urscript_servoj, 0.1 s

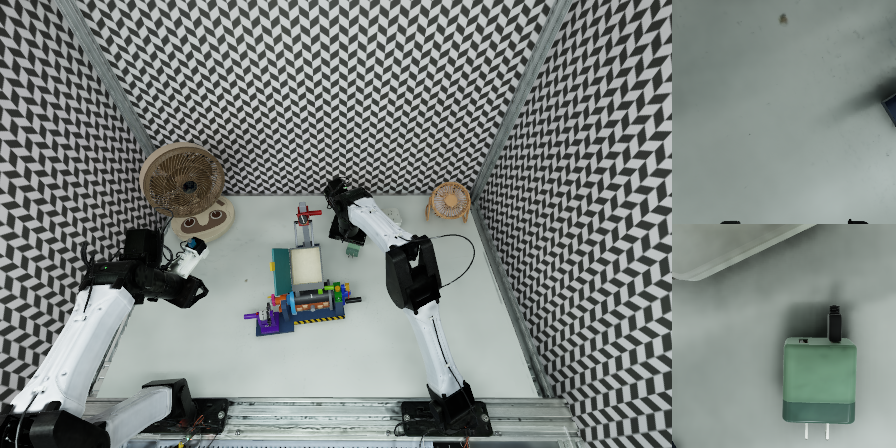R joints 27 135 124 -64 9 43, 474 -88 85, 27 -3 -96, -28 -96 -5, 61. L joints 4 63 57 -61 11 27, 245 292 184, 39 -17 -90, -41 -91 0, 38. Camera -114 -60 871, 64 1 -77, 1 -100 -1
servoj([0.4706, 2.3607, 2.1621, -1.1168, 0.1505, 0.7481]) # right
rq_move(87) # right
servoj([0.0776, 1.0957, 0.9869, -1.0624, 0.1964, 0.4645]) # left
rq_move(150) # left

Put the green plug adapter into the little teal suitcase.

servoj([0.4580, 2.3771, 2.1640, -1.1479, 0.1700, 0.7478]) # right
rq_move(86) # right
rq_move(149) # left
